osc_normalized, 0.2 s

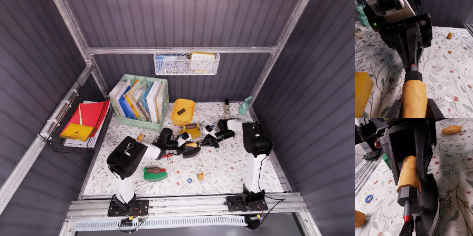R 314 -108 87, -23 92 -32, 95 13 -29, 1. L 301 -39 97, 11 -95 -30, -99 -13 2, 28. Camera -118 57 883, 63 -2 -78, -4 -100 0

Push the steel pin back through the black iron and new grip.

[0.000, 0.003, -0.001, -0.004, 0.002, 0.002, 0.96, 0.007, -0.002, 0.012, 0.000, 0.000, 0.000, 0.60]
